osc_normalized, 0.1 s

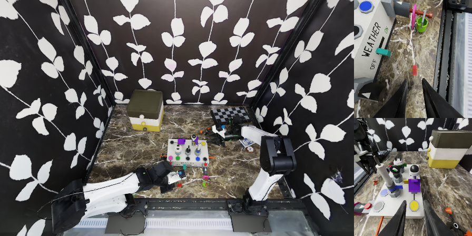R 332 -127 142, 3 94 -33, 100 -3 0, 33. L 104 70 68, 12 -56 -82, -98 -21 0, 30. Camera -118 68 886, 63 -1 -77, 0 -100 1

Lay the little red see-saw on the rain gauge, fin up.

[0.000, 0.000, 0.000, 0.000, 0.000, 0.000, 0.26, -0.009, 0.003, -0.015, 0.008, -0.003, 0.005, 0.34]
